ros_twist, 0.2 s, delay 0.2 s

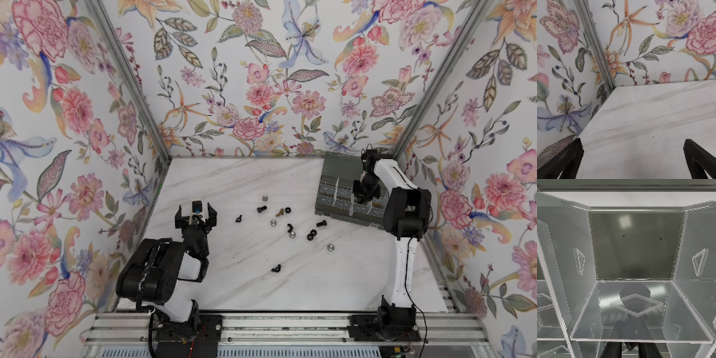R 462 -333 42, 0 0 -100, -27 -96 0, 15. L 361 329 143, 96 29 -5, 27 -94 -23, 95. Camera -126 57 890, 64 0 -77, 0 -100 0

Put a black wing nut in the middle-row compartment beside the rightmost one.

right_twist: {linear: {x: 0.000, y: 0.000, z: 0.000}, angular: {x: 0.00, y: 0.00, z: 0.00}}
right_gripper: {position: 0.030}
left_twist: {linear: {x: 0.000, y: 0.000, z: 0.000}, angular: {x: 0.00, y: 0.00, z: 0.00}}
left_gripper: {position: 0.095}
